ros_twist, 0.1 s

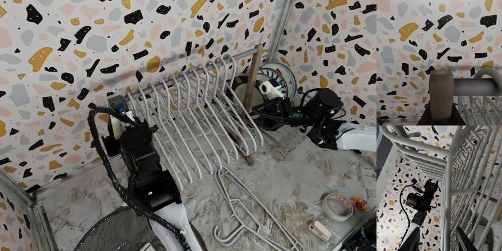R 424 -87 350, 48 86 17, 34 -1 -94, 45. L 568 250 416, 100 -7 -1, -7 -100 -1, 17. Camera 134 338 870, 52 -37 -77, -56 -83 1

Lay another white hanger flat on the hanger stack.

right_twist: {linear: {x: 0.002, y: 0.010, z: -0.001}, angular: {x: 0.00, y: 0.00, z: -0.03}}
right_gripper: {position: 0.030}
left_twist: {linear: {x: 0.000, y: 0.000, z: 0.000}, angular: {x: 0.00, y: 0.00, z: 0.00}}
left_gripper: {position: 0.000}
